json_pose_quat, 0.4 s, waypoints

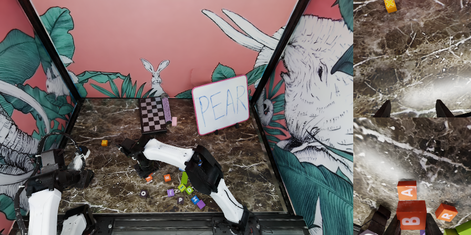R 211 71 65, 0 -1 -100, 59 -81 1, 28. L 170 321 148, 47 -10 -88, -21 -98 -1, 54. Camera -136 -36 910, 63 -2 -78, -1 -100 2
{"right": {"position": [0.211, 0.071, 0.065], "rotation": [0.006, 0.950, 0.311, -0.001], "gripper": 0.028}, "left": {"position": [0.170, 0.321, 0.148], "rotation": [0.023, 0.964, -0.103, 0.246], "gripper": 0.054}}

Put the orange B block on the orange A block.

{"right": {"position": [0.207, 0.075, 0.065], "rotation": [0.003, 0.947, 0.322, -0.005], "gripper": 0.018}}
